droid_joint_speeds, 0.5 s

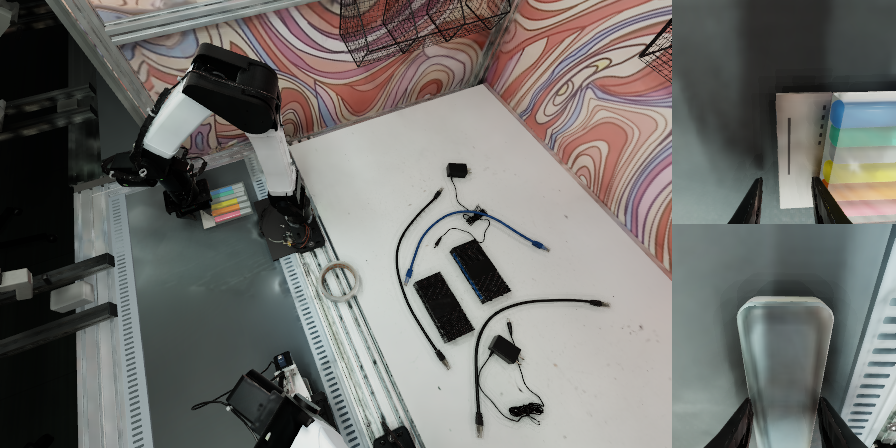R joints 126 85 46 -51 -1 37, -135 -126 26, -1 -2 -100, 100 0 -1, 48. L joints 157 92 50 -48 -1 67, -232 401 18, 0 -1 -100, 100 0 0, 35. Camera -62 -102 710, 18 44 -88, 92 -38 0

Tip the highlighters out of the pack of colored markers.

[0.04, 0.04, 0.03, -0.15, 0.14, 0.07, 0.53, 0.03, 0.07, 0.14, -0.18, 0.04, 0.03, 0.61]
